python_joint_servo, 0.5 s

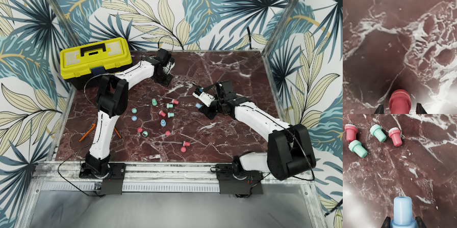R joints 19 73 40 -23 -19 -29, 280 -149 95, 38 48 -79, 80 -60 2, 24. L joints -30 134 110 -42 -1 0, 476 34 38, 33 -18 -93, -50 -86 -1, 31. Camera -159 -24 879, 46 2 -89, 1 -100 -2
right.servo_j([0.332, 1.279, 0.695, -0.395, -0.336, -0.502])
right.gripper.move(0.024)
left.servo_j([-0.517, 2.332, 1.914, -0.737, -0.018, 0.006])
left.gripper.move(0.031)

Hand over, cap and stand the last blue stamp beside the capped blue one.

right.servo_j([0.351, 1.351, 0.646, -0.054, -0.581, -0.502])
right.gripper.move(0.000)
left.servo_j([-0.513, 2.147, 1.875, -0.810, 0.030, -0.023])
left.gripper.move(0.032)
